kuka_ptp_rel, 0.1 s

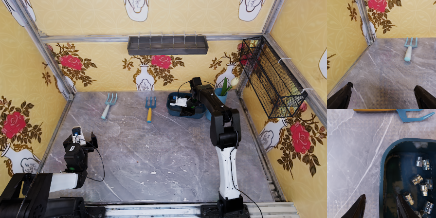R joints 9 134 116 -54 -23 -70, 508 -159 81, 22 43 -88, 97 -16 17, 47. L joints -2 76 7 56 -19 5, 329 351 124, 93 30 -21, 27 -95 -16, 92. Camera -133 -52 875, 64 0 -77, -2 -100 -1

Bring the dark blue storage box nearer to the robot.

R: PTP_REL {A1 -0.02, A2 0.26, A3 -0.34, A4 0.54, A5 0.00, A6 -0.02}
R: GRIP(45.7)
